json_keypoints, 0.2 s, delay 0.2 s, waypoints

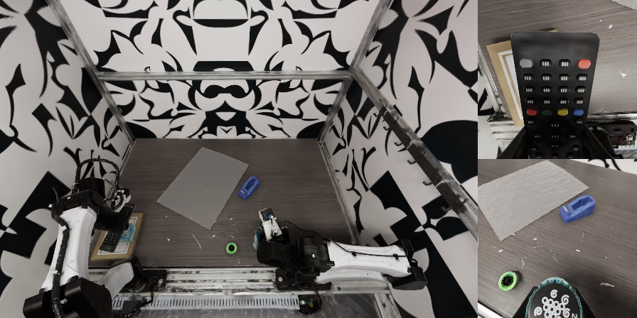R 133 -153 171, 73 31 -61, 39 -92 -1, 30. L 157 373 156, 12 7 -99, -17 -98 -9, 47. Camera -129 -56 887, 63 -2 -77, -1 -100 1
{"right": {"points": [45.5, -190.1, 244.7, 123.1, -129.9, 171.3, 142.5, -176.4, 171.0]}, "left": {"points": [142.3, 363.8, 274.8, 151.4, 339.8, 152.8, 162.8, 405.6, 159.2]}}

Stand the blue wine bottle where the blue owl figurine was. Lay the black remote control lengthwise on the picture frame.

{"right": {"points": [46.0, -190.8, 244.1, 131.7, -146.7, 171.9, 139.1, -165.3, 172.0]}, "left": {"points": [152.2, 403.6, 279.5, 163.4, 406.1, 159.6, 165.2, 427.1, 162.0]}}
